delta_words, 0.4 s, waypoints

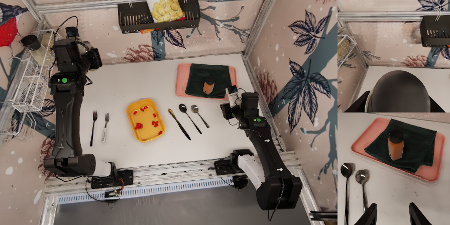R 266 792 467, -23 64 73, 95 0 30, 41. L -333 527 557, -13 39 91, 99 0 15, 64. Camera 945, -2 88 48, 100 2 0

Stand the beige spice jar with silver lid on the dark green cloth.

R right 0 open 1 L right 131 down 61 away 35 tipaway 3 cw 12 close 41
